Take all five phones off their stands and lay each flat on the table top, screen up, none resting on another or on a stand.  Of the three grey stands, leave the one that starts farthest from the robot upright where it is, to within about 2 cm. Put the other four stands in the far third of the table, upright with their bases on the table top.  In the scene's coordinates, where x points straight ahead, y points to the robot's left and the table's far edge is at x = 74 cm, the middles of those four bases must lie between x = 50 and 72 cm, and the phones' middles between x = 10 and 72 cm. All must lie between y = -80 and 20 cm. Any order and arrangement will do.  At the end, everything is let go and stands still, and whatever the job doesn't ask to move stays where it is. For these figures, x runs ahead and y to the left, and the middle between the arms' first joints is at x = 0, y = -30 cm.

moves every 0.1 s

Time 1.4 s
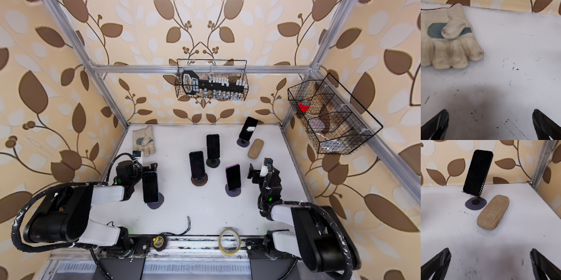C551 R561673355510527596599500490093 L410686363509555583599491495093

R497502498496498500500 L499498499496501500500
R495504496493496500500 L497496498492502501500
R493499493491494500500 L494485502490502501500
R492494493491494500500 L492471509492502500500
R491488491490493500500 L491461508490502500500
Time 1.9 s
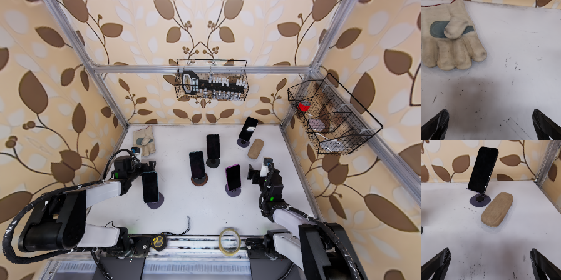C551 R559670353506531595600500494093 L408681364509562578600492495093

R491489488487492499500 L490460502487501501500
R490486485485491499500 L495459485484498503500
R490484483484490499500 L498459471483494504500
R487481480483489500500 L507462453482494505500
R484480477482488500500 L514463442482494505500
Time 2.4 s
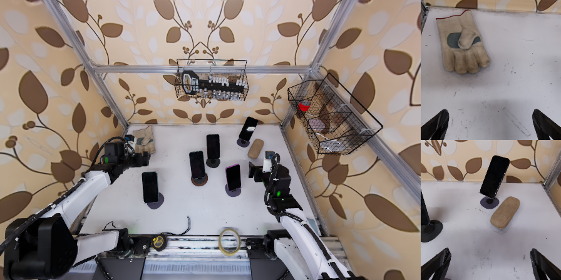C551 R555657350496539592600501504093 L408662360504571570600496498093

R479481470481486499500 L517468434483494505500
R476481464480485498500 L516471430483493506500
R473492454479488496500 L514479426484492506500
R472501447479491494500 L511484425485491506500
R470518443479491493500 L506498424486490506500
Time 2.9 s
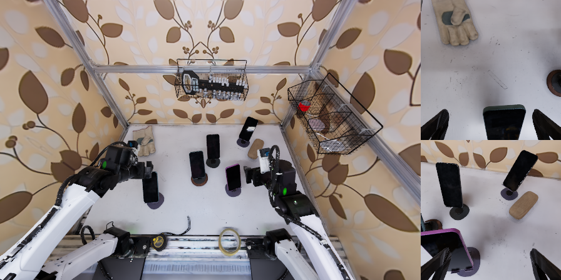C551 R545647340482552584598501521093 L419651339501580561600501497093

R474527444481493492500 L502508425487489507500
R475533458485493493500 L502516436490490504500
R474533471489493495500 L503522447492490502500
R481531493493497498500 L501528471494491500500
R485528508496498499500 L501529492496492498500
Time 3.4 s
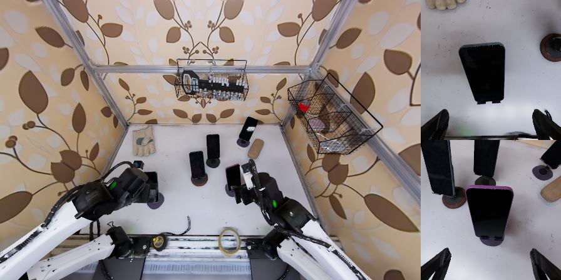C551 R529658324471567569592500539093 L427657315499586550600503497093

R492515513 L497519503499493498500
R495503511503501502500 L499507505501495498500
R498495507504501503500 L501499505502497498500
R500495504503501502500 L501498503502498498500
R501498502 L500498502
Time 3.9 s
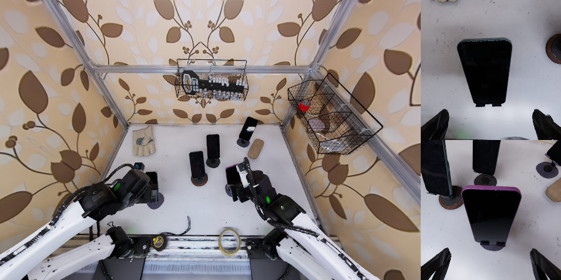C551 R527661327471567568592500539093 L427660316498586550600502501093

hold
hold
hold
hold
hold
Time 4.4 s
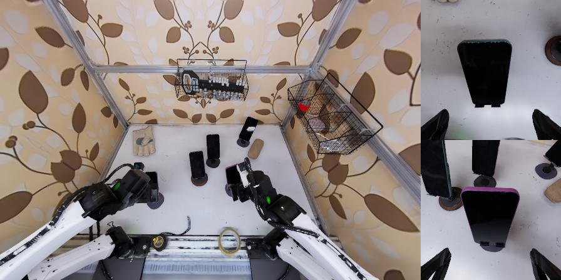C551 R528661327471567569592500538093 L427660317498586551600501502093

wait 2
R496504510502504501500 L502510508500499499500
R493508520505508503500 L506519516501499497500
R491513526505508503500 L506527521501499496500
R490517529504507502500 L508528524502501496500
R488513525503502501500 L507524522502503497500
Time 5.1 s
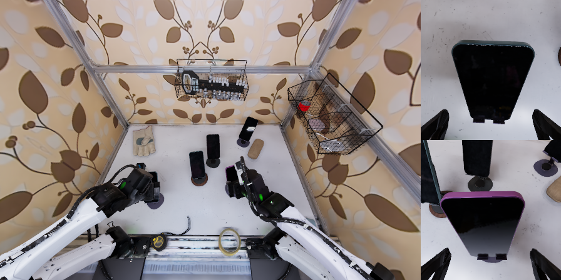C551 R526668334475567570595501532093 L425670321495587549600501508093

R488509522503499501500 L508519520502504497500
R490505515503497501500 L507513515502504498500
R492505511502497500500 L506510511502504498500
R495505505501497499500 L505506506501504499500
R497504502 L504503502500503499500
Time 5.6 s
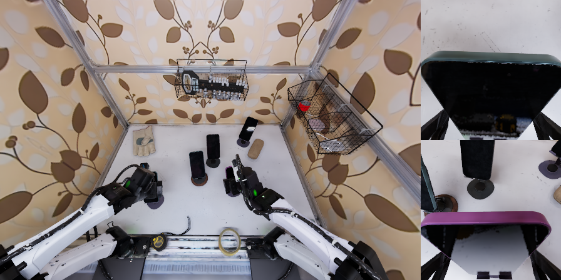C551 R523671338474566571594501533093 L425676325496587549600501507093

R498503500 L504501501499503499500
R498502500 L504501500499503499500
R498502500 L504501500499503499500
R498502500 L504500500
R499502500499498499464 L504500500499503500464
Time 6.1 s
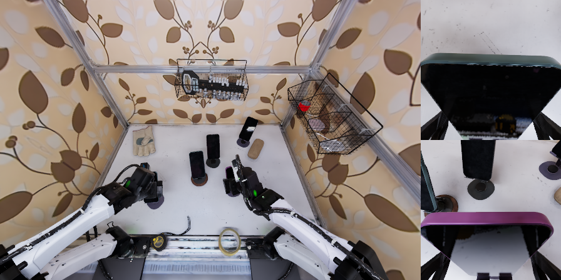C551 R523671338474565571594501533086 L426676325496587549600501507085

R499502500499499499464 L504500500499503500464
R500499498498499498480 L503497500499502500481
R502497495497499497487 L502494499499502500487
R502493495495499496487 L500491500497502501487
R502489496493499496487 L498487501495502502487
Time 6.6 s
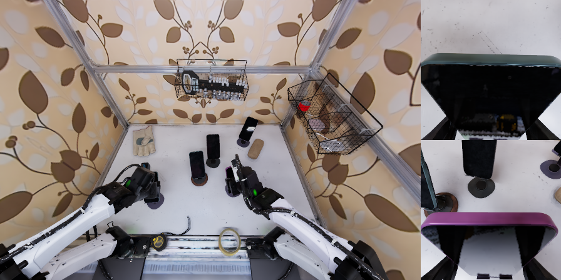C551 R523671338474567570594501534072 L426676325496588548600501505071

R503477494493499497490 L496477502495501502490
R504465493495499498490 L495467503496501502490
R513470490489498498490 L489458501492502499490
R522480488482497497490 L482456498486503497490
R534496490475497495490 L468469503480503495490
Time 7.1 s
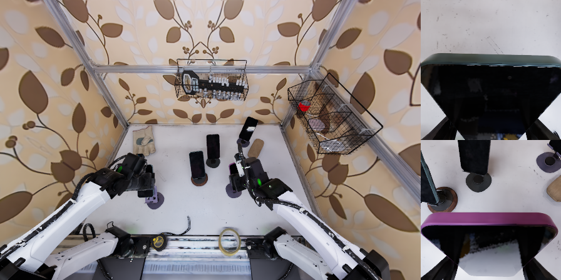C551 R529664337478577559594501534072 L420664328496592538600501507071

R537508490471496493490 L461483508476506494490
R539517491469495492490 L454508513474507495490
R538518492469494491490 L454522516475508495490
R541519494469495489490 L457535515476509496490
R544520496470495487490 L460540515477508496490
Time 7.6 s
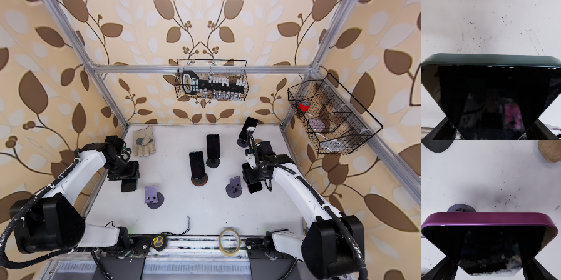C551 R547673338489596525595503531072 L399672336500600504600500510071

R546522495469495486490 L465543515480507499490
R547524493468496485490 L467543516483506501490
R542524493469496486490 L472540519489505504490
R537523492470496487490 L474538523494504505490
R531524491473496489490 L483532516497502504490
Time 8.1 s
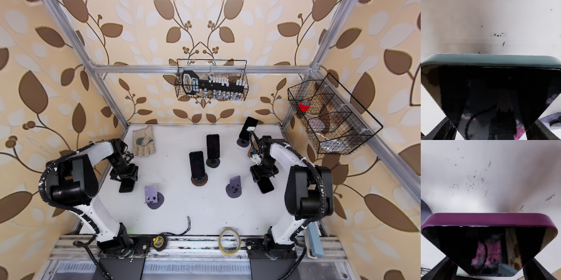C551 R562687341503599490595500532072 L387692342500599483600501505071

R527525492476497490490 L490528508498501502490
R519527496485498493490 L498518500498500500490
R512529501492499496490 L503513495497500498490
R504520499496500498490 L504508492496500498490
R500514495496500500490 L503504492496499498490
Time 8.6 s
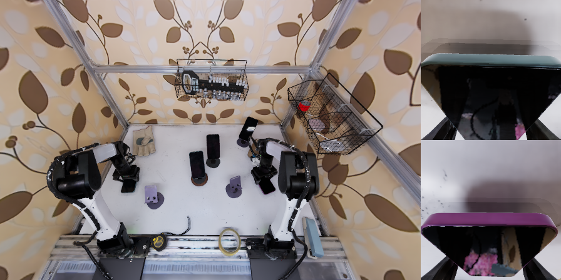C551 R567699344508597479594499533072 L386699344499599483600502505071

R499506489494500500490 L503502492496499499490
R499502486493500500490 L503502492496500499490
R499501486493500500490 L503502492496500499490
R499501486493500500490 L503502492496500499490
R499501486493500500490 L503502492496499499490
R499501486493500500490 L503502492496500499490
R499501486493500500490 L503502492496500499490
R499501486493500500490 L503502493497500499490
R499501487493500500490 L502502493497500499490
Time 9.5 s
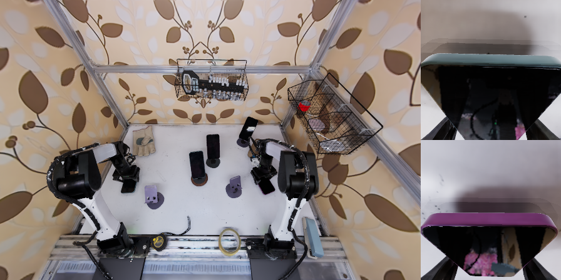C551 R567700344508597479594499533072 L386699344499599483600501505071

R500501488494501500490 L502502494497500499490
R500501490495501500490 L501502495
R500501492496500499490 L501501496
R500501495 L500501497
R500501496 L500501498
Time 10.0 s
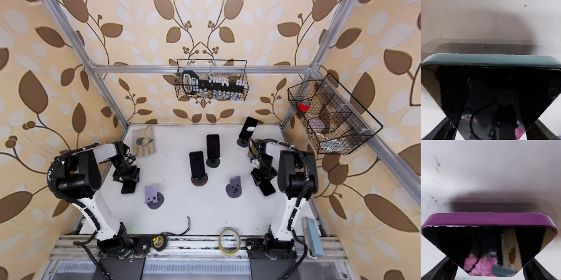C551 R567700341509596475594500533072 L387699343500598481600501505071

R500501497 L500501498
L500501498
L500501498
L500501498
L500501498
L500501498
L501501498
L501501498
R501501501500500500522 L500502499499500500523
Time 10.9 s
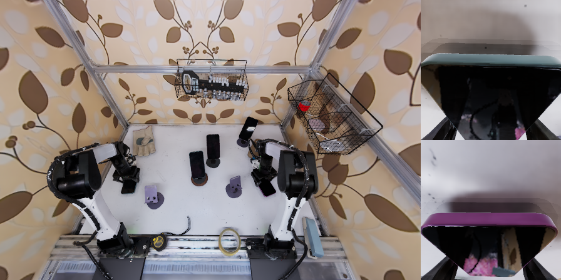C551 R567700341509596474594500533073 L387699343500598481600501505073

R501501501501500500522 L499502499500500500523
R501502501501500500517 L499502500500500501517
R501502505 L497502503
R500485498499500500500 L499486496498500500500
R499468491496500501500 L502469488495500499500
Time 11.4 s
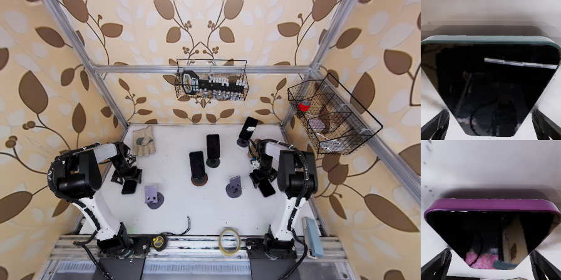C551 R567699338509595470594501533092 L387698340501597476600500504092

R491457501502505505500 L516460490500498498500
R485450517511510510500 L528453501508495498500
R482453548527515512500 L545452521524494499500
R482456570539517512500 L560455533535494499500
R483462573541518511500 L563461529537493502500
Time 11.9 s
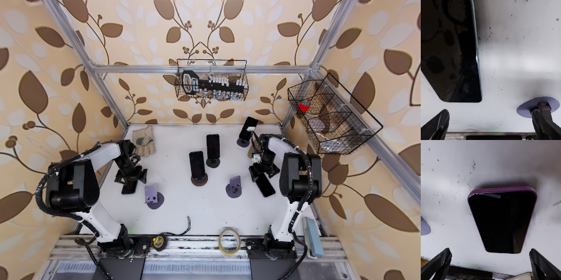C551 R563690344498598480597507522092 L402687336501599484600500504092

R483465572541518510500 L559464528537492505500
R484462571541518509500 L558463526536490505500
R484459570541518507500 L559462525536489504500
R489457569542519504500 L562458526537489501500
R491454570542520501500 L564455525538488500500
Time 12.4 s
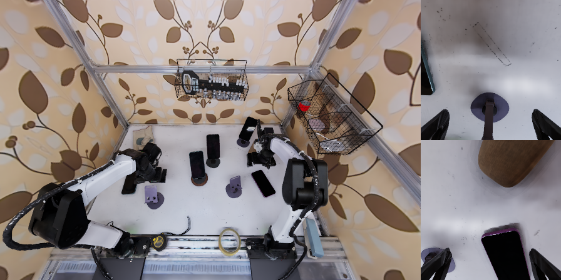C551 R559685361491598515600509502092 L429679335494599514600506504092

R492451571543521499500 L565455526538488499500
R494447572545522498500 L566455525537487498500
R495444572546523497500 L566452525537487496500
R496440571547523497500 L569448527538488495500
R496439571547524496500 L565450522536489497500
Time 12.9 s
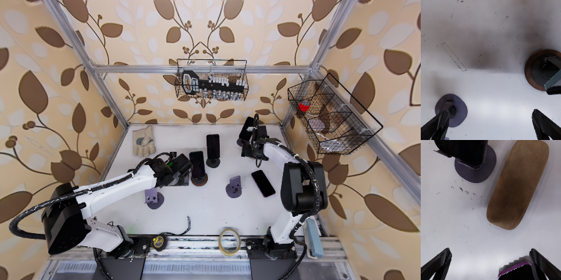C551 R555681378503588547598506481092 L455671335487589543599511507092

R496438570547524495500 L560452516533490500500
R496433570547525495500 L559456517531492498500
R497432568547525495500 L558460519529493495500
R498443564542522495500 L543474527523495492500
R499446562539520495500 L530485535517496489500
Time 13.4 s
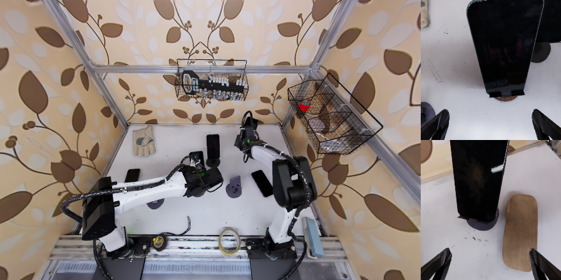C551 R551675395524567570593506462092 L477668337482576563598514511092

R503454558531513497500 L517485531513496489500
R507463553524508499500 L514480525512497488500
R507461540519505500500 L513477518511499490500
R505459529518503501500 L512476514510499491500
R505455522517503501500 L510477513509499492500
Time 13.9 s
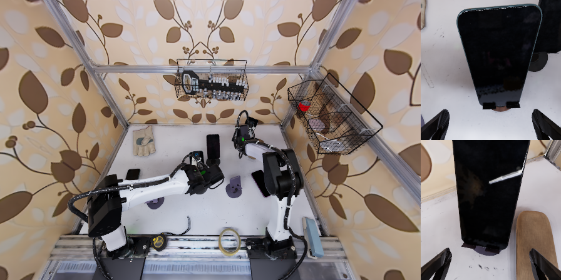C551 R551678404530560574590506458092 L478669341483574566599510514092

R505454521517503501500 L509478512508499492500
R505455520516503501500 L509479511507499493500
R505455520516503501500 L507481509506500494500
R504458518515503501500 L505483507505500495500
R502466513513502500500 L503486504503500496500
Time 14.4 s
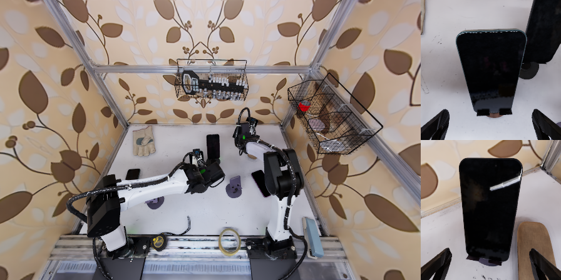C551 R552672408532554578589510456092 L480665343486570570599505515092

R500475508509501500500 L502491501501500497500
R499481504506500500500 L501496500
R499486502504499501500
R498490501 L499502499
R498495500 L499502499
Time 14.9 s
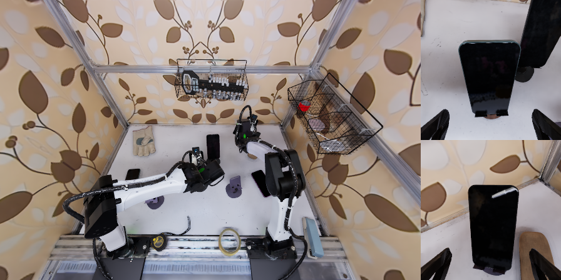C551 R553666410533548582589513456092 L481663344488569571599502515092

L500502498
R499505499 L500502498
R499505499 L500502498
R499505499 L500502498
R499505499 L500502498
R499504499 L500502498
R499504499 L500502499
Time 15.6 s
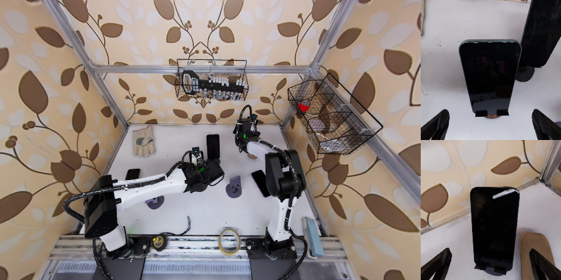C551 R552665410532547582589514457092 L480663344488570571599502515092

R500504499
R500504499
R500504499
R501504499
R500503499
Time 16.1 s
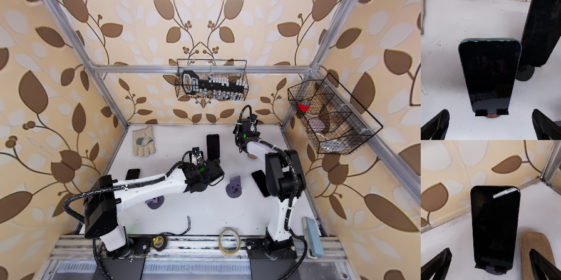C551 R552666410532548582589514457092 L481663344488570570599503515092

R501503499
R500503499
R501502500
R501502500
R505509509500501499500 L502509511500499499500
R509515519500502499500 L503517521500499497500
R509520527500501500500 L504525527499500497500
R507523531500499501500 L505533527498501497500
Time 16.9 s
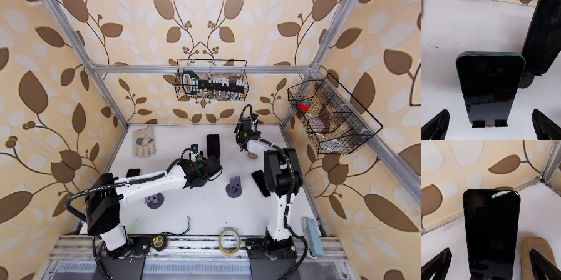C551 R555669414533549581589513456092 L480665350489570570599499517092

R506520524500499501500 L504534518497502500500
R505512518501500500500 L502531512497502501500
R502506512 L502523506498502502500
R500502510 L500518502498501502500
R498503508 L499517500498501502500
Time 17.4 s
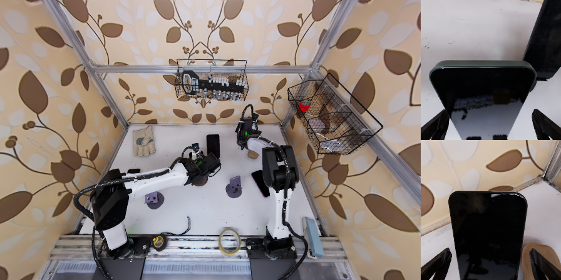C551 R557672418533550580589513455092 L480670354490572569599499516092

R498504507 L499517499498501502500
R499505507 L499517499498501502500
R499505506 L499516500
R499505505 L499514500498500502465
R499502503 L498514500499500502465
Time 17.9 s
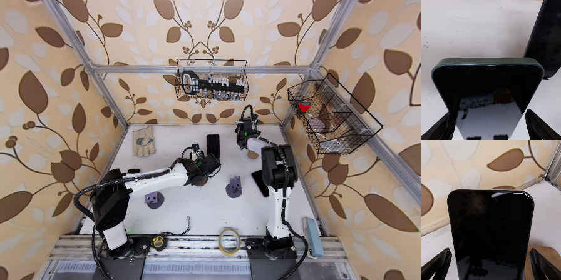C551 R557674419533549580589513455092 L480670354490572569599499515074

R499499502 L495507497497500504480
R499497502 L492500494496500505487
R500498501 L490493497495500506487
L489486501495500506487
L490474499496500506490
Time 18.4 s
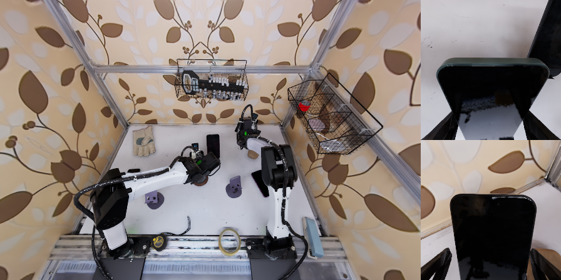C551 R557673420533548581589513456092 L478670353488574566599503515071

L494463495498500504490
L483458491491500501490
L469457487483501498490
L451466490476501494490
L439471493472501490490
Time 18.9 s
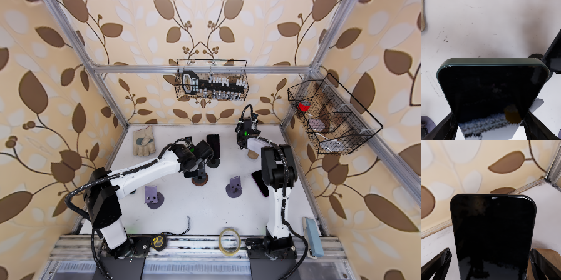C551 R557673420533548581589513456092 L468662352486586550599507515071

L442492494470502489490
L451513492468503489490
L467533491467505489490
L477546491467505489490
L486556493469505491490
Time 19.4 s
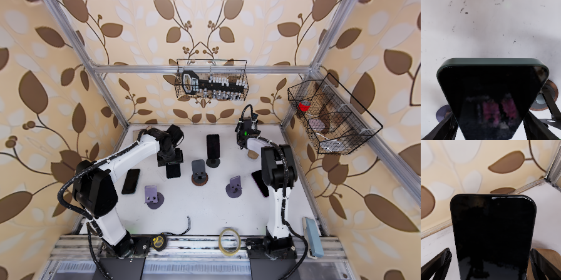C551 R557673420533548581589513456092 L447673355495599512598502519071

L491556495472504491490
L495547499479504491490
L497540503484503492490
L501532509493502494490
L504527515500502495490
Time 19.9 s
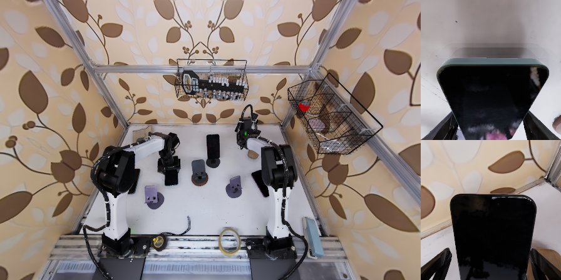C551 R557673420533548581589513456092 L441696355500599486599502517071

L504517512503502498490
L501511505502501500490
L499506500
L498505499
L498504498
L498504498
L498504498
L498504498
L498504498
L498504498
L498504498
L498504498
L498504498
L498504498
L498504498
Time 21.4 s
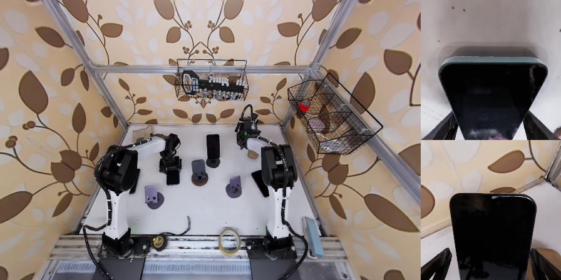C551 R557673420533548581589513456092 L442698357502599487599500516071

R500500500500500500465 L499504498499500501523
R499500501500500500465 L499505499499500501523
R500497496497500499480 L499504499500500501517
R501494491493500499486 L498503497
R503488494493500499486 L495486490495500502500
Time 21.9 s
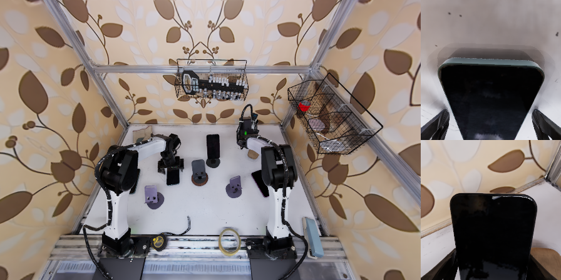C551 R557673420533550580589512455071 L443699357502599489599500515092

R505483498493500499486 L492469481492499503500
R508472498495500499490 L494456483502498505500
R510460499 L498445490515497506500
R500466483498496503490 L506434486530497505500
R489471467496493505490 L513430480539497504500
